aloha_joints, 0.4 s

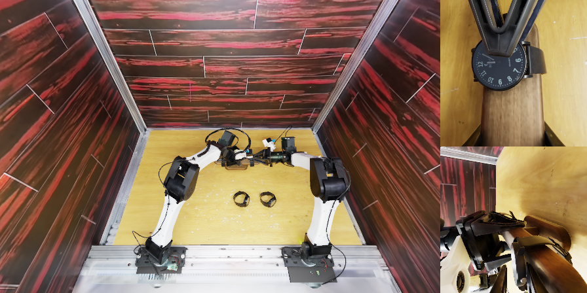R joints 3 120 73 -4 -65 34, 444 -125 101, 21 92 -33, 5 -35 -93, 18. L joints -32 133 106 -29 25 55, 448 -52 65, 20 -61 -77, -97 0 -25, 49. Camera -107 56 889, 62 0 -78, 0 -100 0
[-0.555, 2.326, 1.845, -0.514, 0.432, 0.966, 0.51, 0.050, 2.094, 1.278, -0.069, -1.137, 0.598, 0.18]

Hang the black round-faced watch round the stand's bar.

[-0.557, 2.327, 1.865, -0.540, 0.427, 0.961, 0.38, 0.012, 1.986, 1.194, -0.185, -1.116, 0.528, 0.17]
